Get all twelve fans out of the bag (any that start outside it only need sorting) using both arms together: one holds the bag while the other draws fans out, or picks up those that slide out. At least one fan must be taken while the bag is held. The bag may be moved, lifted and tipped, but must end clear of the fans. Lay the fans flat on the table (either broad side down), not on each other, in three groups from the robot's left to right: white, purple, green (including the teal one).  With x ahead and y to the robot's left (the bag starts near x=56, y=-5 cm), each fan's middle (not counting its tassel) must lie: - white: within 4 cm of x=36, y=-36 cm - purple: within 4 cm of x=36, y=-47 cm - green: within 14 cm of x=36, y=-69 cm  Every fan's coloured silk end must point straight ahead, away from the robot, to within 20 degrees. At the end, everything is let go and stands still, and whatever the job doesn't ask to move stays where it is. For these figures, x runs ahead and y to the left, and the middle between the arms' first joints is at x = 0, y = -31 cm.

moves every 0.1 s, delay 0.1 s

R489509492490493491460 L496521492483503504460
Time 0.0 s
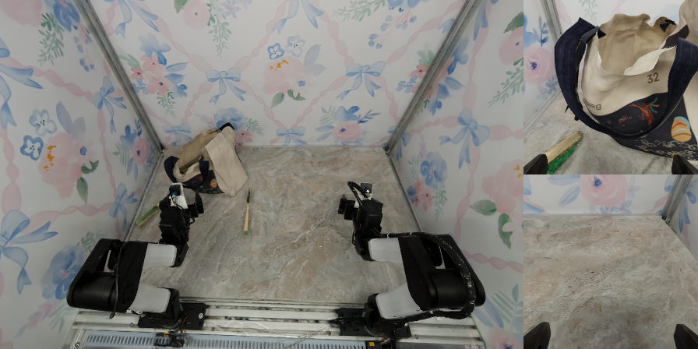C551 R588688371521536591598492481093 L426677371482517597598507517093

R478519483480486483460 L491542483466506508460
R461519473471474472477 L485541479456510511476
R449514468467465464500 L482534479453512511500
R442504471468460460500 L483528481453515508500
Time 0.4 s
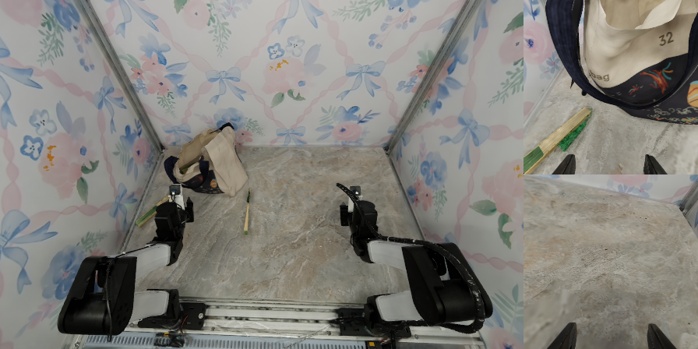C551 R581692366514549586597475498052 L421683368482539590598518512051

R441499473469458458500 L484527479454516505500
R443500474472456458500 L485526479455518501500
R447500475476454458500 L485525479456519498500
R450504474477453459500 L486524479457520492500
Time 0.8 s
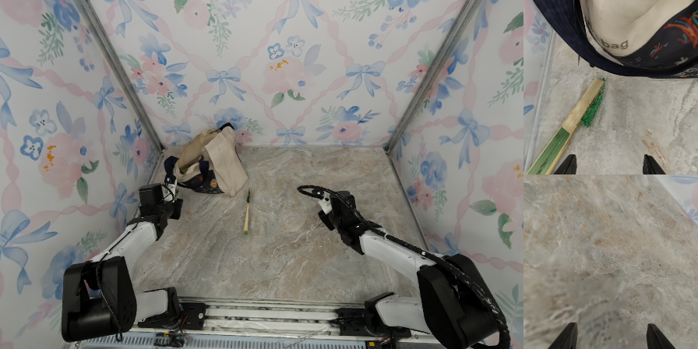C551 R559688362498566575572449547051 L412686368486570570596526493050

R450508473477453459500 L487521478459520487500
R449508473479451460500 L485518483464518483500
R449506473480449462500 L483515486468517480500
R452507473481448463500 L480504501481512485500
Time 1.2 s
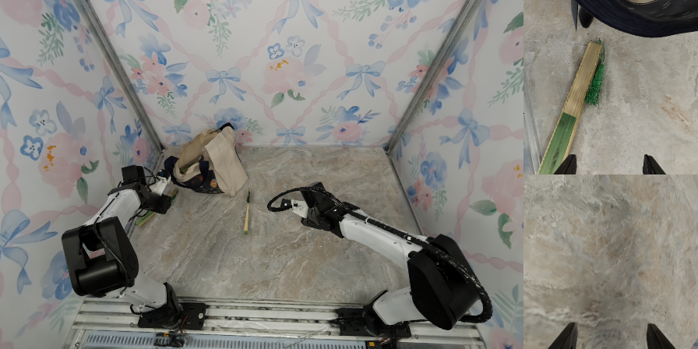C551 R539687358492581558520444581051 L402691368500591541595512473050

R453508473480447464500 L478492514492509490500
R455510471480446465500 L491489510498506494500
R456511469479445465500 L500491504499505495500
R459513467478444466500 L507498495498503495500
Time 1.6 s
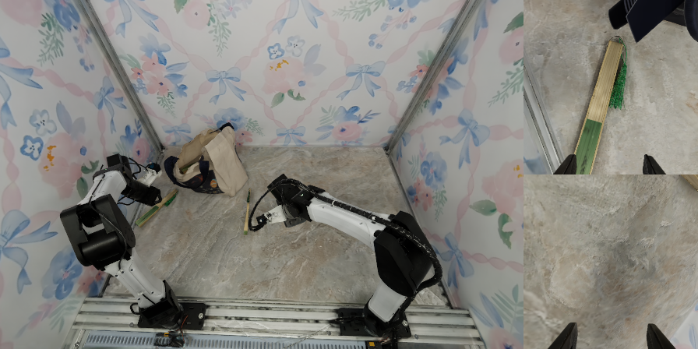C551 R519688356494591541460460583051 L393690373508594533594504466050

R461514466477443466500 L507500494497503495500
R463513469479446469500 L505499497498502496500
R465509472480450471500 L504499497499502496500
R466496484489464482500 L503499499499501497500
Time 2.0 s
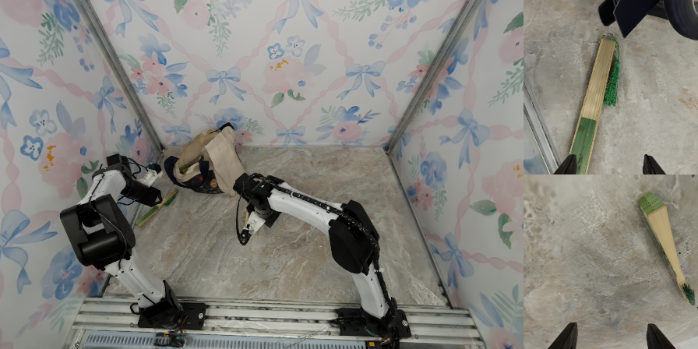C551 R498691353500597525416487552051 L394690372511595531593501464050

R467484495497476493500
R488485494498486495500
R502492492497492494500
R512503488494495492500
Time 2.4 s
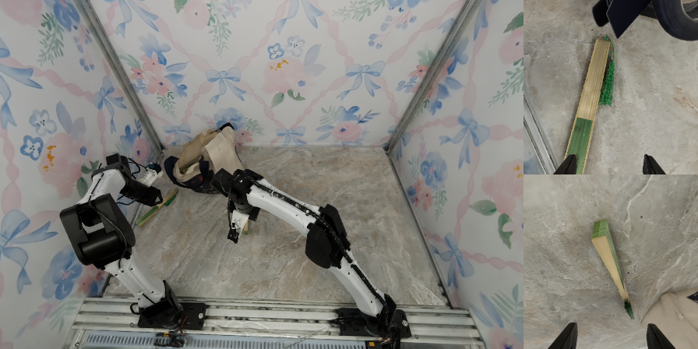C551 R484685355497596526406488531051 L395690372513595530593499464050

R513509488494497491500
R511509489495497493500
R509507490495498494500
R507505492496498495500
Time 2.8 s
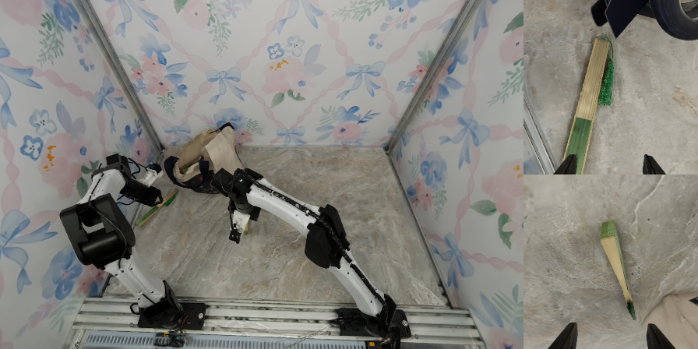C551 R486686354499597524405492529051 L395690372513595530593498464050

R506505493497499496500
R503502495498499498500
R501499497
R500499498
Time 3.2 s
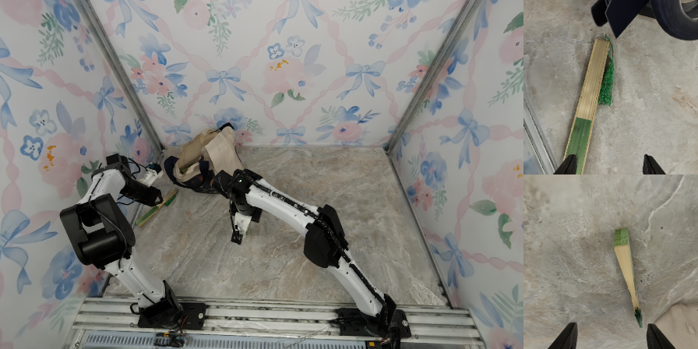C551 R488687353503598521404497528051 L395690372513595530593498464050

hold
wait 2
R488512504502501503500 L492515512502499501504
R476525508504501506500 L485531525503499502500
R474537508503501506500 L483541528503499501500
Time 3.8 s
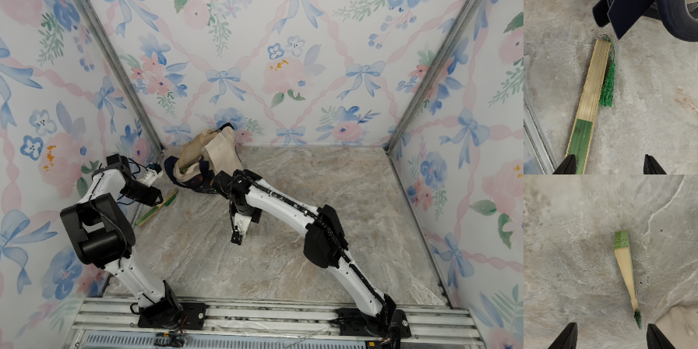C551 R487688352502598521404496528051 L394692373513595530593498464052

R476547507502501504500 L484542527503499502500
R486543505501502502500 L489529519504499502500
R492535505 L492519514504500502500
R495522504501502502500 L495511508503500502500
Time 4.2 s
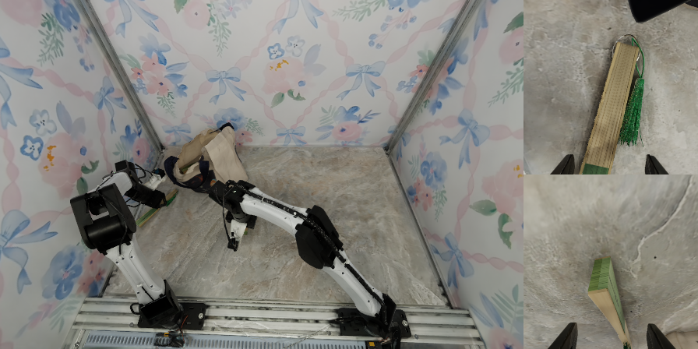C551 R482701353501598521404495526051 L391706379513595529593498464053

R496515504501502502500 L498510503
R495511504501502502500 L500511500
R497513503 L501513498
R499515502 L502516495
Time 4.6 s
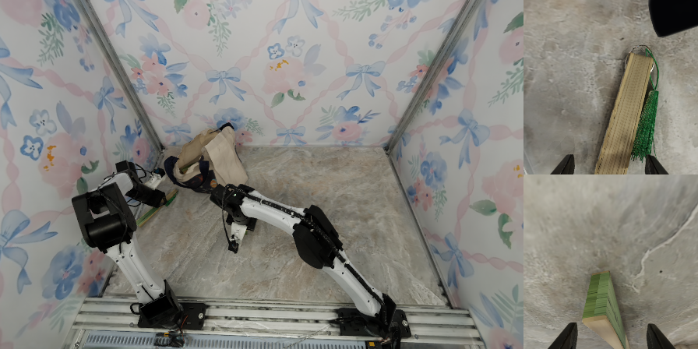C551 R482704353500598522404494526051 L390707381512594532593500464053

R500517501 L503518494
R501516501 L503515494498500499500
R500511501500502500500 L502511494
R498506502 L502508495
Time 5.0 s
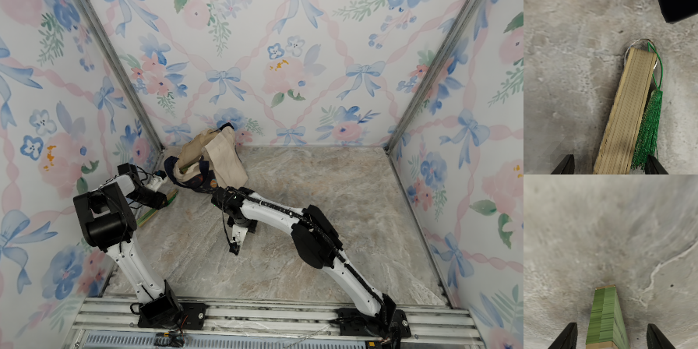C551 R483708352501598521404496526051 L390710381512594531593500464053

R498505503 L502507495
R498505503 L503507495
R498505503 L503506495
R498505503 L502505496
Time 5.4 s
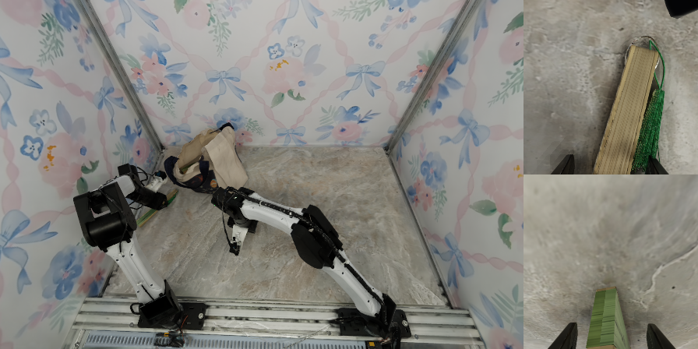C551 R483708352501598521404496526051 L390711380512594531593499464053

R498504502 L501503498
R499503502 L501502498
R499501502 L501503498
L501502497
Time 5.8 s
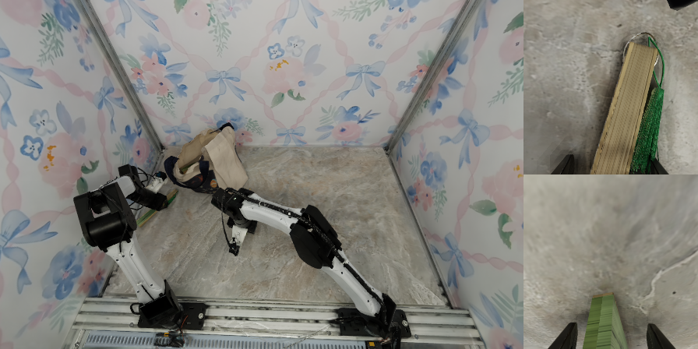C551 R482709352501598521404495527051 L391711380512594531593499464053

L501502497
L501502497
R500499501500500500460 L501502497499500499460
R501499501500500500460 L501502497499500499460
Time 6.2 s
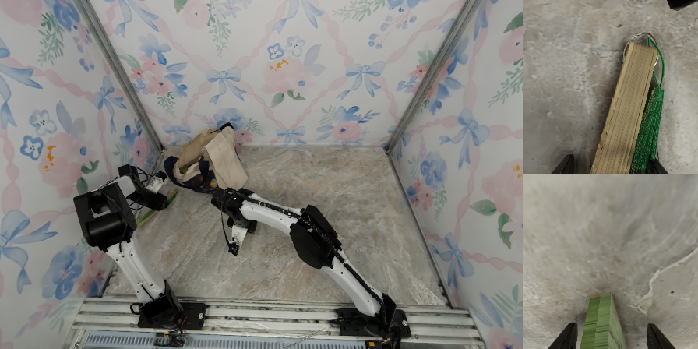C551 R482709353501598521404495528042 L390711380512594532593500464044

R501499501500500500468 L503502497498500499473
R501499500500500500487 L503502496498500499485
R501499500500500500489 L503502496498500499485
R501499500500500500489 L503502496498500499485
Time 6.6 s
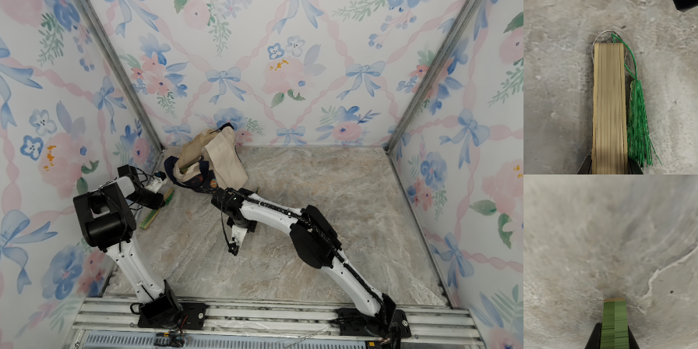C551 R482709353501598521404495528013 L390711381512594532593500464024

R501499500500500500489 L503502497
L502502497
L502502497
L502502497
L502502497
L502502497
L502502497
L502502497
L501502497
L501502497
L501502497
R504483500502500498490 L502502497
R509467498504500496490 L501502497
R518445498506503498490 L505487491496501499490
R523423499508506502490 L508472484495502498490
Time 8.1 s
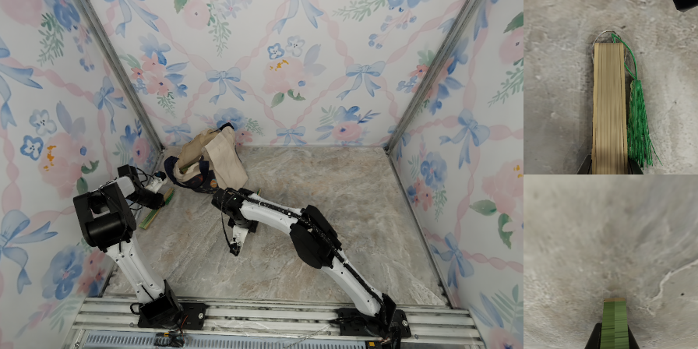C551 R484708352504598521404498528013 L390711380512594532593500464024

R540421501510522505490 L514451471496508499490
R557432503510537505490 L516431466501514501490
R578461504509552502490 L532428464508528503490
R590483509508563500490 L546435462511539503490
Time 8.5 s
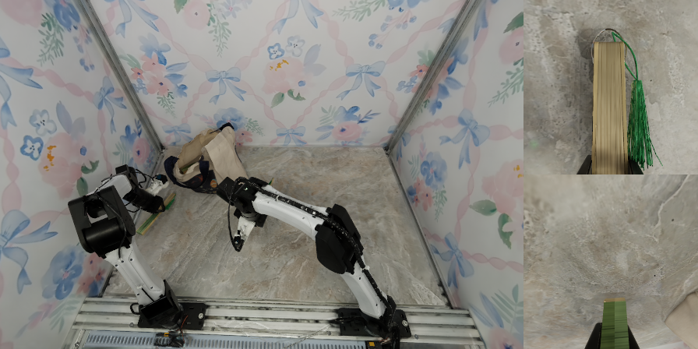C551 R495687350504596528412490546012 L396703369518596522590493458024

R596493509508567498490 L565456461509547501490
R593491508511567499490 L578471464506552499490
R591488506515566499490 L586479475505554499490
R591486505517565498490 L587480484506553498490
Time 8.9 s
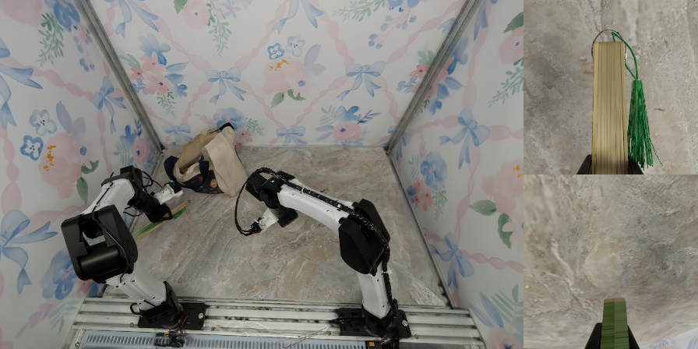C551 R524687352525594523456490589012 L415692354527595513563492423024

R591488505519564496490 L587481490507552498490
R591490505519564495490 L587483492508550497490
R593494504521563493490 L586486491507549497490
R593495504522562491490 L586488491507549496490
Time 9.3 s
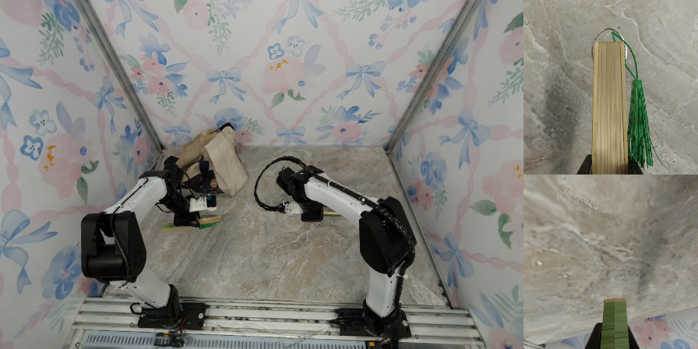C551 R553687352542590513518477596012 L444691346530595493511489401024

R593496502523560489490 L586492493506548495490
R591496503523558488490 L586496495505548494490
R585498502522552486490 L584499495503546493490
R579499503521547484490 L582500494503545493490
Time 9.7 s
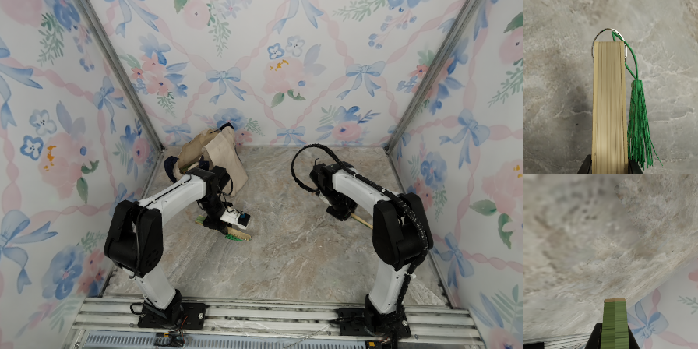C551 R582688352555584497567459562012 L471692339523594477459488410024

R573505503519544483490 L577501495503542493490
R571510503518543483490 L573501495503540492490
R563516507517538485490 L570503502505535491490
R555517514518532486490 L569506508507531489490
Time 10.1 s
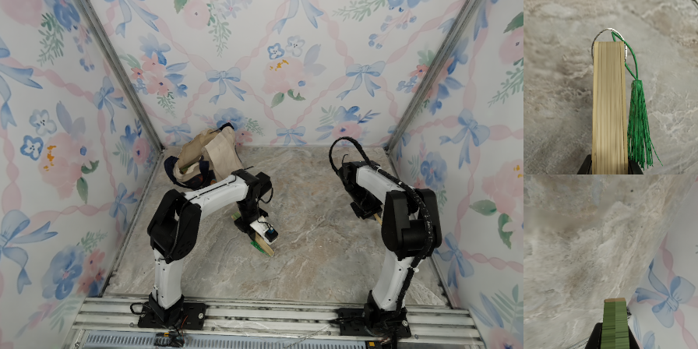C551 R605692350560577481580442519012 L496697335513594467423489437024

R533523518514518490490 L550513513508519489490
R515530517510507493490 L533520516508508489490
R506529510505501495490 L516520513506502492490
R503528504501499496490 L510520513505500493490
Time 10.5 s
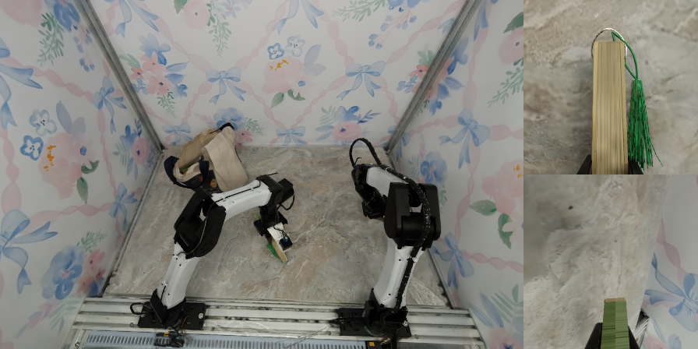C551 R615700352561576476577437496012 L508704334511594467412494454024

R502520500499499496490 L508516510503500495490
R502514498498499496490 L505512508502500496490
R502507499498499496490 L507504509503500495490
R503504500499499496490 L508499510503500495490
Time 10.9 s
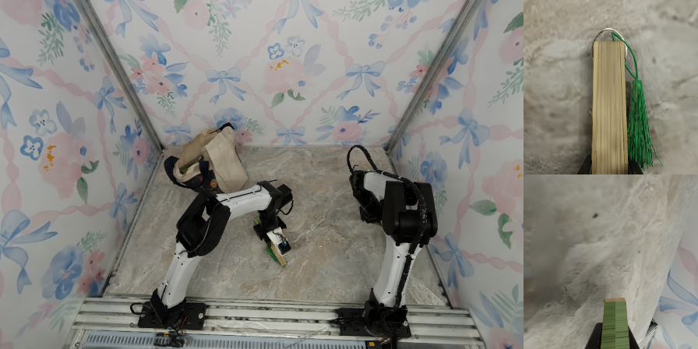C551 R615706352561576476577437496012 L507711333510594466412493454024

R503502501499499496514 L509496511503500494514
R503501500499499496512 L509496511503500494512
R503501500498499496510 L509496512504500494510
R503501500498499496500 L511496512504500494500
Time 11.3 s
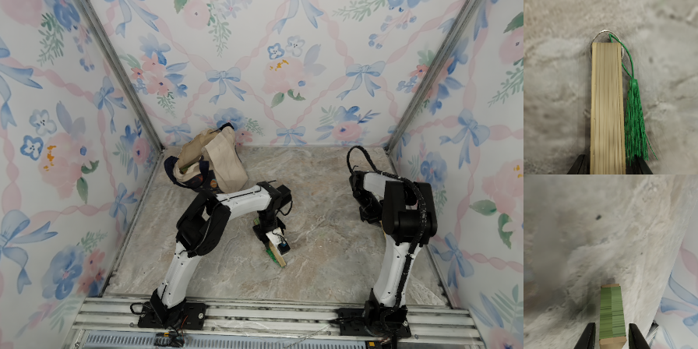C551 R615707352561576476577436496024 L507711333510593466412492454035

R502501500499499496500 L510496511504500495500
L508496509503500496500
L506496506502500497500
L504496503
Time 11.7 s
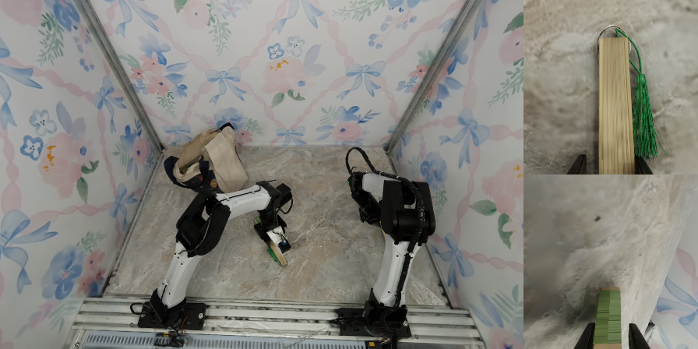C551 R616707352564573476575434498024 L509711335513594469411497454035

L502498501
L501498499
hold
L499500498
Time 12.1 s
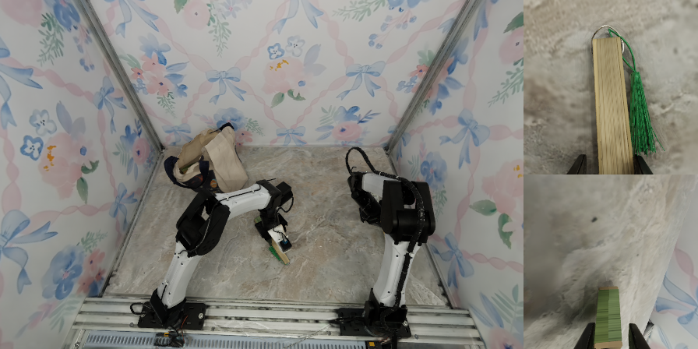C551 R616707352564573476575433498024 L510710336515594470411499454035

L498500498
L498500498
L498500498
L498500498
L498500498
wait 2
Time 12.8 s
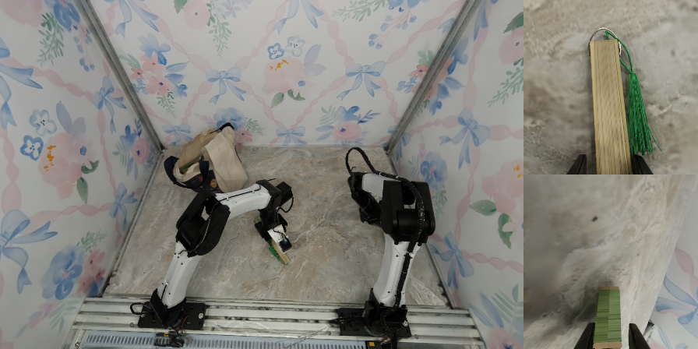C551 R616707352564573476575433498024 L510710336515594469411498454035

hold
R492490496497501500500 L496485498500499501500
R485481492494501500500 L493469497499498503500
R481465494495501501500 L489441514510490498500
R481454499498501502500 L487416532521483493500
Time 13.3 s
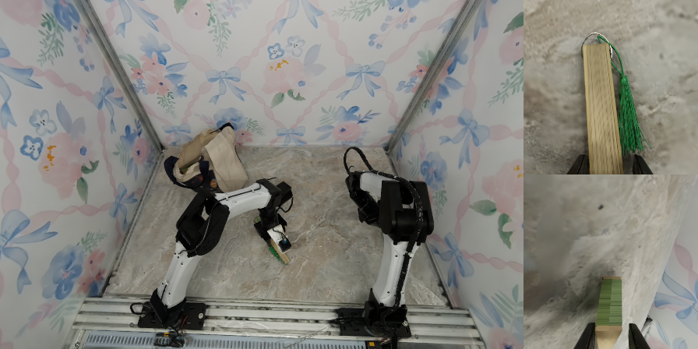C551 R614705351565572474574433500024 L509708335513594467412496453035

R468445499506497507500 L468407551536470487500
R453438498513494512500 L451411561545459485500
R428447493518488518500 L435431559545452485500
R412463487519485522500 L434443560544448485500
